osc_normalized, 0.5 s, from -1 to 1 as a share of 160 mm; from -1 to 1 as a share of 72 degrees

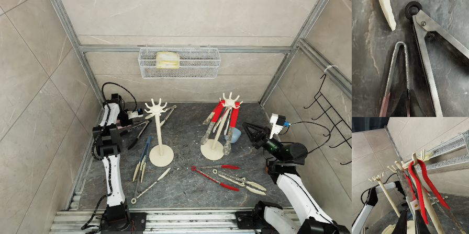R 290 -216 342, 65 73 22, 74 -53 -42, 12. L 540 350 32, 23 -27 -93, -94 -32 -14, 4. Camera -115 85 886, 64 -2 -77, -1 -100 1

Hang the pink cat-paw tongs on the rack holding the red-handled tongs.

[0.000, 0.000, 0.000, 0.000, 0.000, 0.000, 0.75, -0.071, -0.006, 0.203, -0.002, -0.003, 0.002, 1.00]
